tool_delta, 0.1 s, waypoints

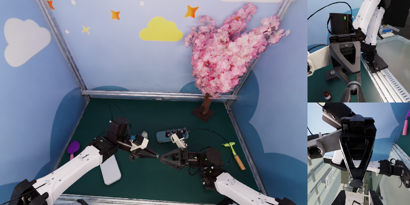R 38 581 228, -99 -12 -1, -12 98 13, 32. L 2 574 240, 94 16 -31, -32 7 -94, 10. Camera 860, 0 73 68, 100 0 0

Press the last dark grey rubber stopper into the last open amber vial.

R501500505500501500501 L498499501501499499490
